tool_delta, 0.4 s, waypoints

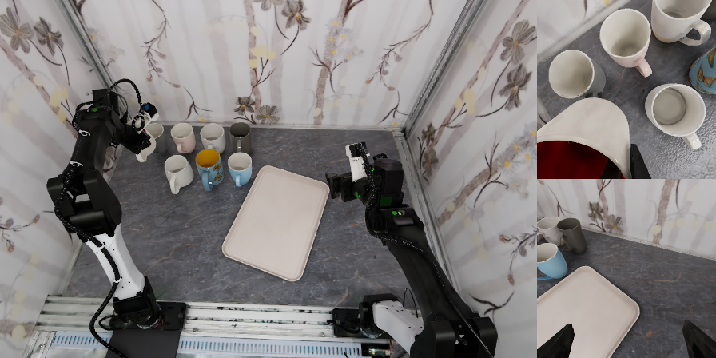R 209 674 483, -28 46 84, 95 -1 33, 93. L -401 734 643, 17 87 46, 82 13 -56, 9. Camera 921, 0 83 56, 100 0 0

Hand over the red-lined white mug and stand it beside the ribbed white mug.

R475500502500492503501 L419500548480468523491
